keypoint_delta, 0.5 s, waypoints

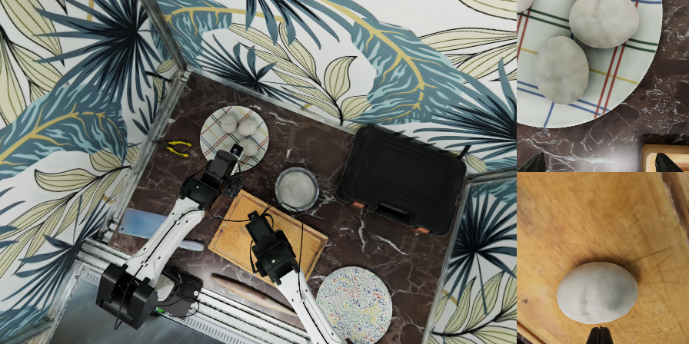R 39 822 -106, -1 100 1, 86 1 50, 0. L -94 822 118, 16 93 34, 88 2 -48, 79. Camera 909, 0 99 15, 100 0 0

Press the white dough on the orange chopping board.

R500553500512499481512499481 L486511542512494508502498507
